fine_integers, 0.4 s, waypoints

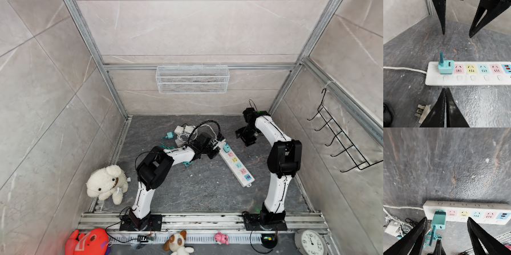R 415 -257 116, 6 10 -99, -89 -44 -10, 71. L 375 -108 96, 35 -73 -58, -90 -44 1, 0. Camera -112 57 897, 64 0 -77, 0 -100 0
41496,-25684,11626,-25712,15997,-6,7143,37544,-10800,9644,20637,-12766,10503,0

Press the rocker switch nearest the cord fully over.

done
